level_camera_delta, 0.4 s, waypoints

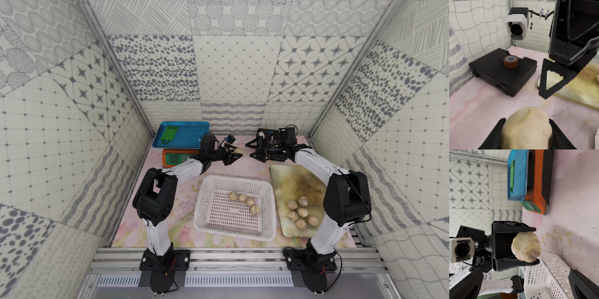R 131 588 475, -93 32 20, 34 94 5, 92. L 73 615 483, 89 27 36, 38 -2 -93, 44. Camera 799, 0 77 63, 100 0 0

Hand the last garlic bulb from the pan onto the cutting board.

R500500500500500500501 L501499500499500500494
